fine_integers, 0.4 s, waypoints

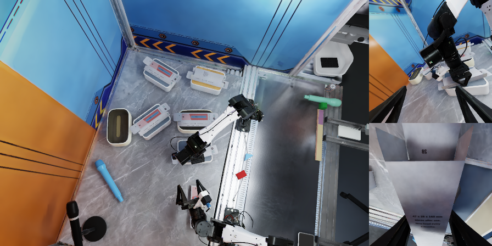R 236 -17 77, -4 2 -100, 42 -91 -3, 65. L 240 147 228, 47 -88 2, -77 -42 -48, 92. Camera 250 190 1299, 6 -28 -96, -98 -20 0
23641,-1684,7660,-30420,-6743,580,6499,24040,14737,22794,13748,-13876,19112,9238

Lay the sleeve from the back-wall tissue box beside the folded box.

23655,-1549,8094,-30227,-6849,421,6032,24039,14736,22796,13751,-13869,19107,9296
